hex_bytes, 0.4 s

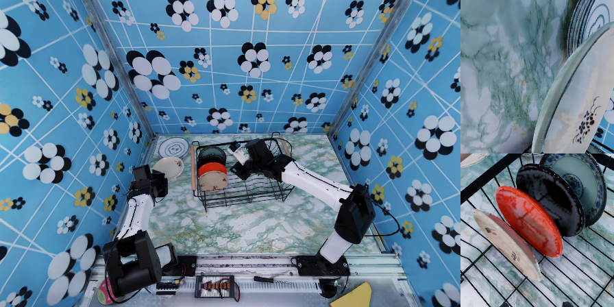R 13 672 473, -61 67 43, 63 8 77, 33. L -311 754 460, 4 71 71, -2 -71 71, 5. Camera 882, -1 77 64, 100 1 0

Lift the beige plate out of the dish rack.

7587699398117BA373A6D8685E89877F7896784FFF
